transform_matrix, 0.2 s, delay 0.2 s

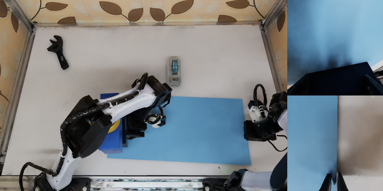R 188 -389 15, -2 9 -100, -5 -99 -9, 8. L 222 66 34, -21 39 -90, -98 -7 20, 85. Camera -2 -1 857, 40 1 -92, 0 -100 -1
right matrix: 0.999 -0.049 -0.016 0.188 -0.047 -0.995 0.090 -0.389 -0.020 -0.089 -0.996 0.015; gripper: 0.008
left matrix: -0.011 -0.977 -0.212 0.222 -0.917 -0.075 0.392 0.066 -0.399 0.198 -0.895 0.034; gripper: 0.085

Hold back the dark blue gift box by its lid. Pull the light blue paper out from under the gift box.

right matrix: 0.999 -0.043 -0.014 0.191 -0.043 -0.999 0.005 -0.417 -0.015 -0.004 -1.000 0.019; gripper: 0.000
left matrix: -0.011 -0.978 -0.210 0.222 -0.918 -0.074 0.390 0.066 -0.397 0.197 -0.897 0.034; gripper: 0.084
